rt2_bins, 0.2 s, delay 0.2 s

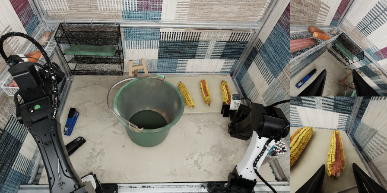R 454 -431 44, 94 -19 -29, -15 -97 17, 68. L 328 429 436, 93 23 -28, 35 -75 56, 60. Camera -147 94 885, 62 -2 -79, -2 -100 1

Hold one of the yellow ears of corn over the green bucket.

0 133 128 127 128 128 128 71 128 128 128 128 128 128 91
